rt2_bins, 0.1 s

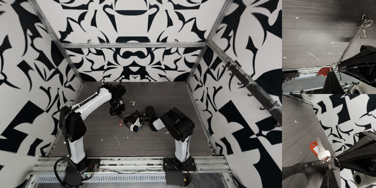R 265 43 119, -1 100 -8, 40 8 91, 2. L 268 76 140, -29 -20 -94, 12 -98 17, 2. Camera -54 -53 802, 63 -1 -78, -1 -100 1

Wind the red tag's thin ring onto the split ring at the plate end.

0 127 128 126 128 130 129 255 128 128 128 128 128 128 255
